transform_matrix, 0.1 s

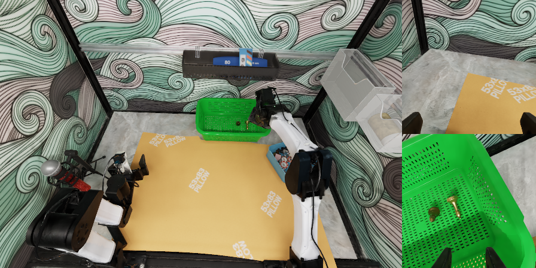R 584 -239 146, 61 -12 -78, -38 -91 -16, 34. L 358 317 120, 98 14 -12, 15 -99 8, 94. Camera -58 18 814, 63 2 -78, 4 -100 1
right matrix: 0.696 -0.380 0.609 0.584 -0.393 -0.912 -0.119 -0.239 0.600 -0.157 -0.784 0.146; gripper: 0.034
left matrix: 0.103 0.150 0.983 0.358 0.095 -0.986 0.140 0.317 0.990 0.079 -0.115 0.120; gripper: 0.094

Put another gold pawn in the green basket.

right matrix: 0.643 -0.506 0.574 0.561 -0.498 -0.846 -0.188 -0.281 0.581 -0.165 -0.797 0.148
left matrix: 0.102 0.149 0.984 0.358 0.094 -0.986 0.140 0.317 0.990 0.078 -0.115 0.120
